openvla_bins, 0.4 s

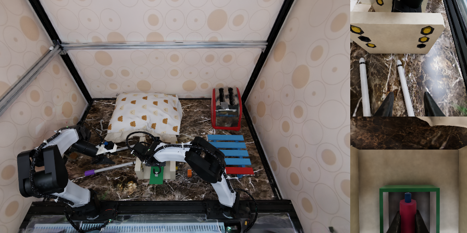R -95 238 893, 2 28 96, 100 0 -2, 19. L -305 208 807, 70 47 53, -2 76 -65, 40. Camera 866, 0 -64 -76

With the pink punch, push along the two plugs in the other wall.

128 117 114 128 127 127 29 128 128 128 128 128 128 107
